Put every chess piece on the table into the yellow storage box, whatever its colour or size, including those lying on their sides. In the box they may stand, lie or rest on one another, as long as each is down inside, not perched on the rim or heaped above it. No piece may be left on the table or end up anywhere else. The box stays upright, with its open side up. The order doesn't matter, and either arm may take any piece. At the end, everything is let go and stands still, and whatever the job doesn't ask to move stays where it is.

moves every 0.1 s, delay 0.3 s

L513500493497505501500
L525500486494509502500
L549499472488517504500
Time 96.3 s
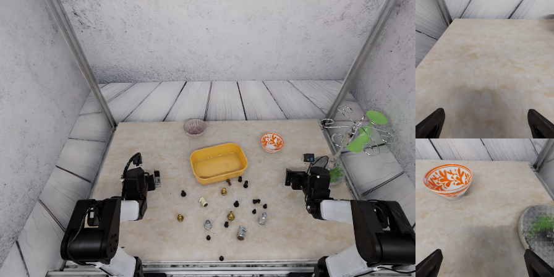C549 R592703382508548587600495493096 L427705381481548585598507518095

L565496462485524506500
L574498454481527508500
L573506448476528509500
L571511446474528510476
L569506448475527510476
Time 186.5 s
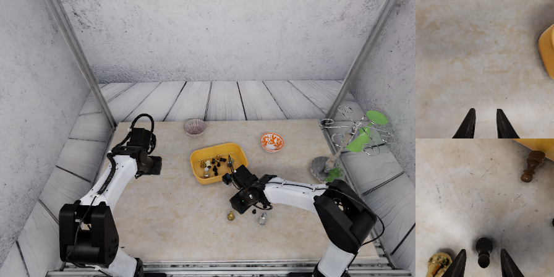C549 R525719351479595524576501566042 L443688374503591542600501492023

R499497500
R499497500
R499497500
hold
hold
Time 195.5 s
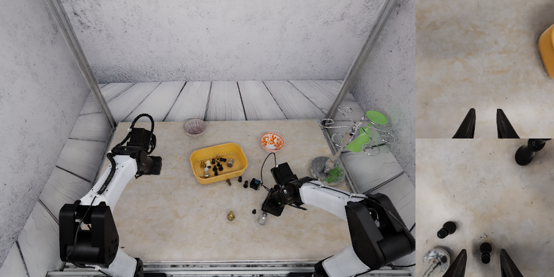C549 R553719349472594519556500583041 L443688374503591542600501492023

R501500500500500500460
R501500500500500500482
R501501500500500500492
R501501500500500500492
R500500500500500500492
hold
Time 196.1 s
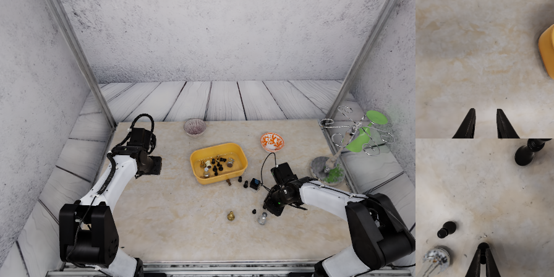C549 R554719349472594519556500583009 L443688374503591542600501492023

hold
R498489503500501500492
R497477506501502500492
R486464524503507501492
R475456542506513502492
R467455555507518502492
R464462557505522501492
R465471558504525500492
R465473561505527500492
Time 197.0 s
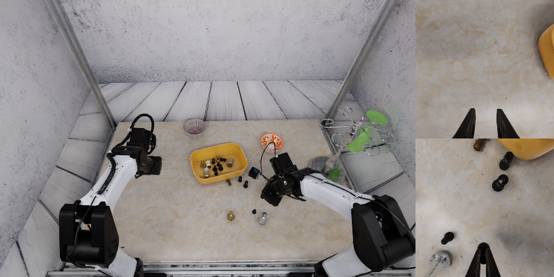C549 R551709355471592524560498580009 L443688374503591542600501492023

R465486565506528500492
R464498568507529500492
R464514568507529500492
R464523568508529501492
R469526561508526501492
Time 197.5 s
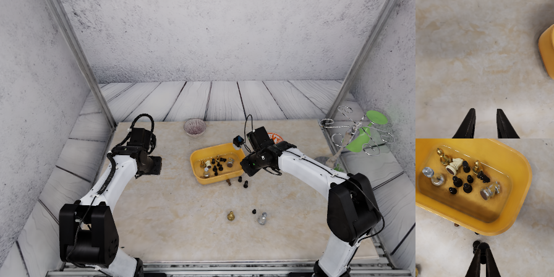C549 R532694384475587542579493560009 L443688374503591542600501492023

R473525555509524501492
R484528537508518501492
R491532522507512500492
R496532510505508499492
R496531508504505499492
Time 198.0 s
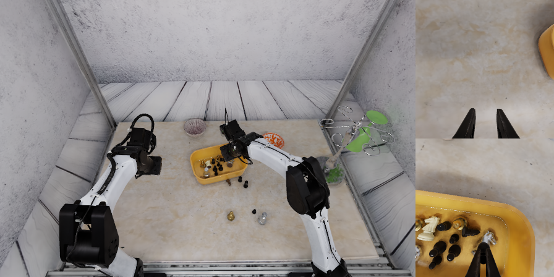C549 R519705407488584552593491536009 L443688374503591542600501492023

R496524506504504499492
R496517505503503499492
R496511504503503499492
R496508504503503499492
R496509503502503498492
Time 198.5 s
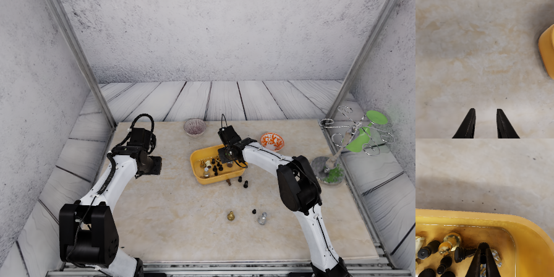C549 R519713410491583555595491530009 L443688374503591541600501492023

R497510502502502498492
R497509502501502498492
R498505502
R499500502
R500496503
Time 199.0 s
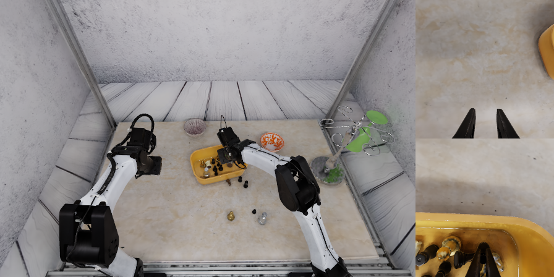C549 R518715410492582556595490528009 L443688374503591541600501492023

R499494503
R499495502
R499495502
R499497501
R499497501
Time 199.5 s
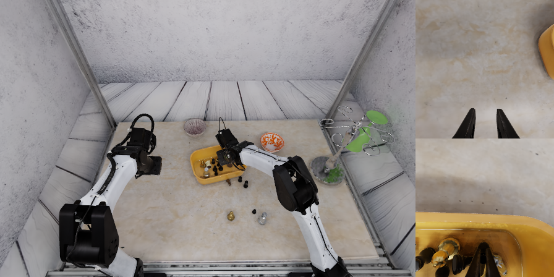C549 R518717410494582557596489527009 L443688374503591541600501492023

hold
hold
hold
hold
R500500499500500500514
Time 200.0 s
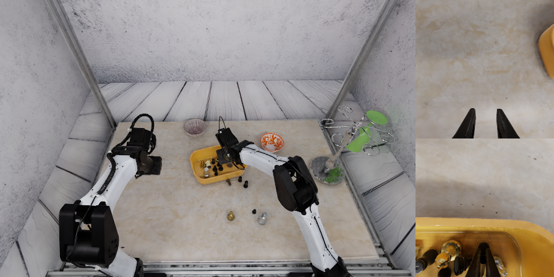C549 R518716411493582557596489527009 L443688374503591541600501492023

R501499499500500500511
R501485499500500500508
R501472499
R502452496499499500500
R504437492499498500500
R517440468494495500509
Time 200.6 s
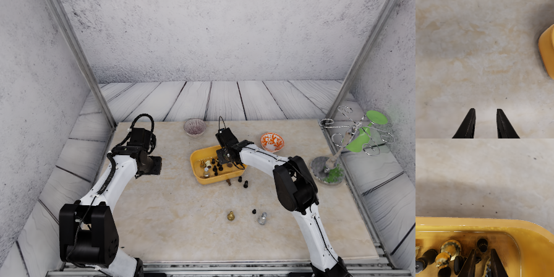C549 R518716411493582557596489527019 L443688374503591541600501492023

R528448446489492500509
R539461426484488500515
R542473418481486500510
R540499426481487500513
R535518435482488500508
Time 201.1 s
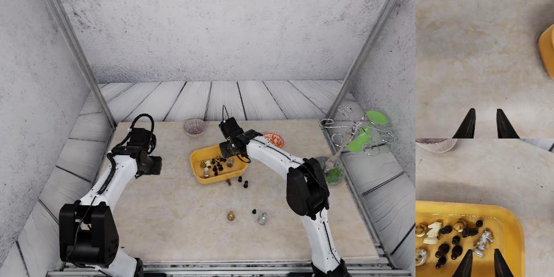C549 R520699406492583555595490529027 L443688374503591541600501492023

R525545449485490500500
R517561459488491500500
R508554477494494502500
R501538492499496504500
R496523504503497505500
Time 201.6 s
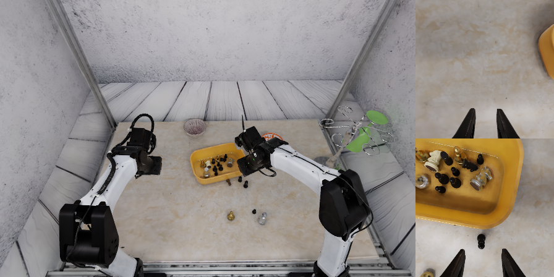C549 R536700377488594533590496543044 L443688374503591541600501492023

R497523506503498504500
R500521501
R501517498
R502510498
R502507497
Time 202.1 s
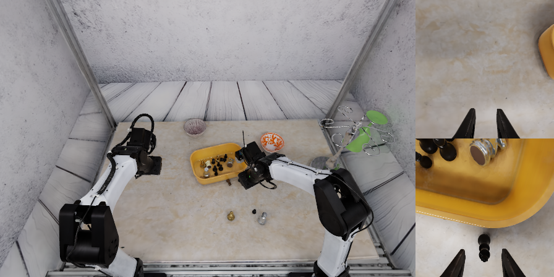C549 R537713374486594531589498546044 L443688374503591541600501492023

R503508496497499501500
R504508495497499501500
R504508495497499500500
R502506495
R500503497
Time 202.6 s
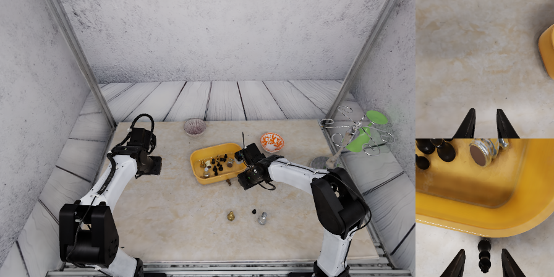C549 R536715374485594532588498547044 L443688374503591541600501492023

hold
hold
hold
R500500499500500500460
R500501499500500500460
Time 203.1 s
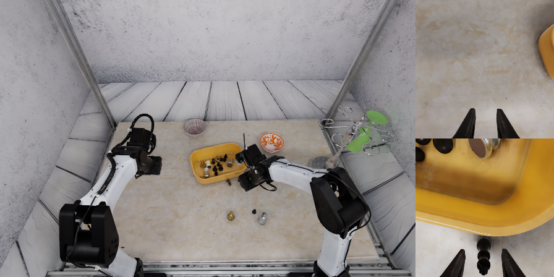C549 R537716373485594530588499547044 L443688374503591541600501492023

R500500499500500500477
R500500500500500500488
R500500500500500500488
R500500500500500500488
hold
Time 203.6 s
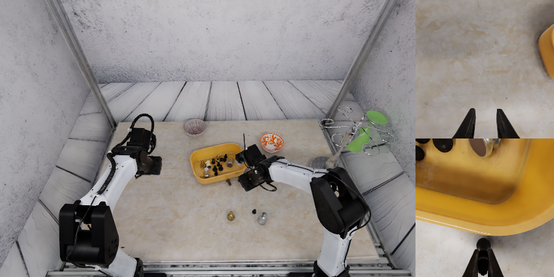C549 R537717373485594530588499547013 L443688374503591541600501492023

hold
R500486500
R499472501
R496446505
R490421511
R484418519503498502490
R483430517501497501490
R475467520498495499490
R466501526495493497490
R460535530493493496490
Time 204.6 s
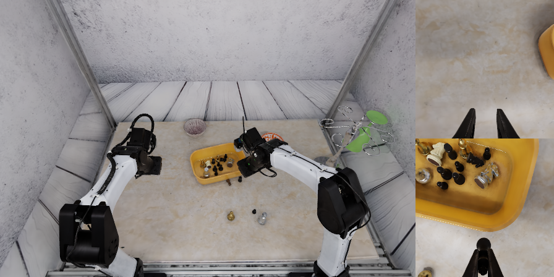C549 R534696380483593533588500547013 L443688374503591541600501492023

R460549530494493497490
R472546520497495499490
R482538511500496500490
R490524506503497501490
R491519505504498502490
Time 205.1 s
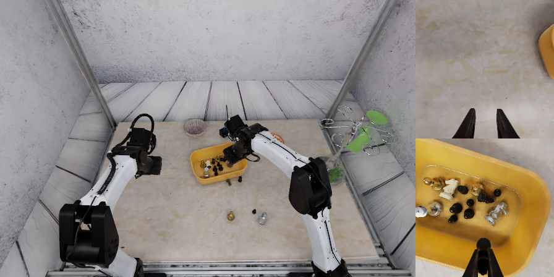C549 R521703394484595527585500553013 L443688374503591541600501492023

R491512505504498502490
R491505505503499502490
R491499505503499502490
R492499503
R493499502
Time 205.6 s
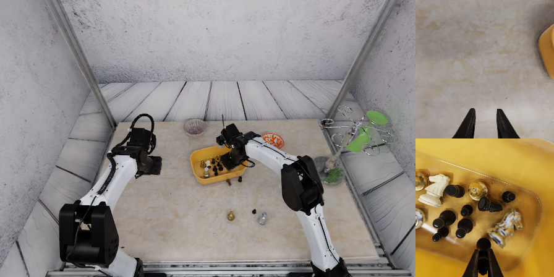C549 R520714394484595526584500554013 L443688374503591541600501492023

R494500501
R495500500
R496500500
R497499501
hold
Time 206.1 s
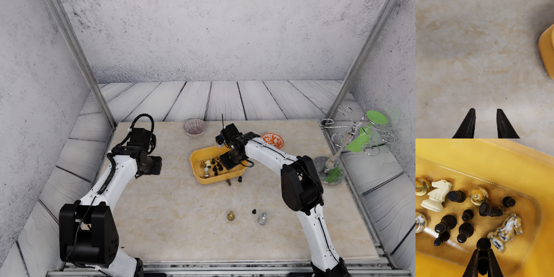C549 R518714395483595528584500555013 L443688374503591541600501492023

R500498501
R500497501
R500496502
R500496502
R500497502
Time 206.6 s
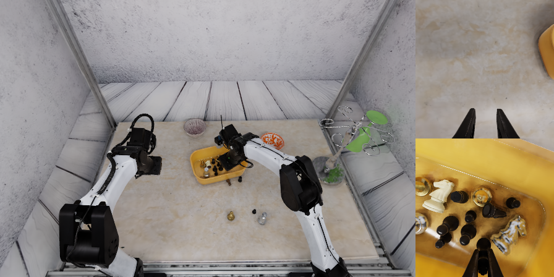C549 R518714395482595527583500555013 L443688374503591541600501492023

R500498501
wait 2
R500498500500500500514
R501497500500500500510
R501484500500500500508
R501471499
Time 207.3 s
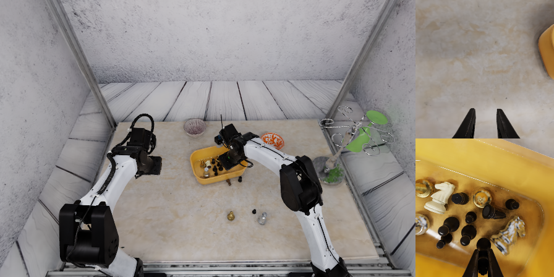C549 R517714396482594528583500555013 L443688374503591541600501492023

R502454492501502501500
R505445483502503501500
R510453468504506502500
R511456460507508504500
R512469456510510505505
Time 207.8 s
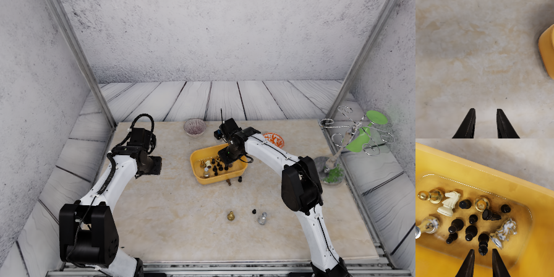C549 R516707397481593530584500555023 L443688374503591541600501492023

R510478462513512506505
R509494468515514507507
R508504472516514507500
R506527482515513507500
R504545491514512507500
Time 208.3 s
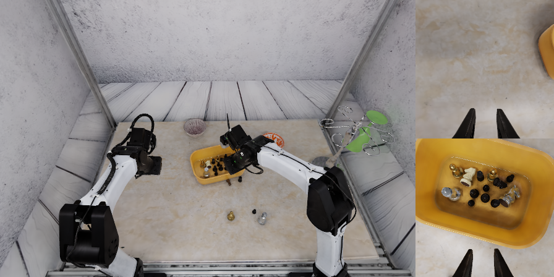C549 R520695378479591535587501549028 L443688374503591541600501492023

R502545501513510506500
R500536505512508505500
R496513512511506505500
R497502512509505504500
R499497509507504502500
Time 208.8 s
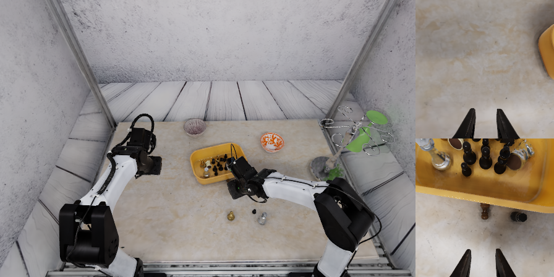C549 R524713366481588544592500540030 L443688374503591541600501492023

R502499505505503501500
R504501502503503499500
R505503501502502499500
R505503500
R504502500
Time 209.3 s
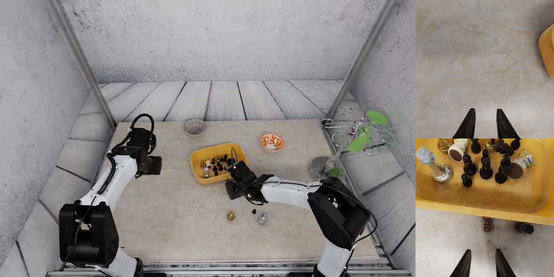C549 R522714369478583551593502537030 L443688374503591541600501492023

R502500500
hold
hold
hold
hold
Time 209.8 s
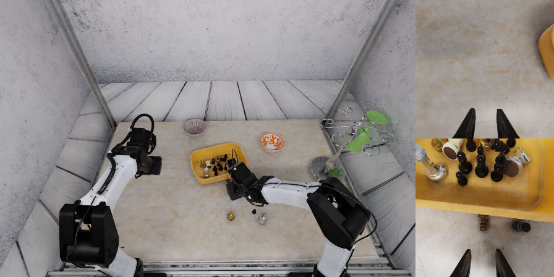C549 R523715369480583552593500536030 L443688374503591541600501492023

R496504510
R491509520501500500500
R490516522
R490519520
R495511514502499501495
R496502512502499502495
R498499510502500501495
R499499508501500501495
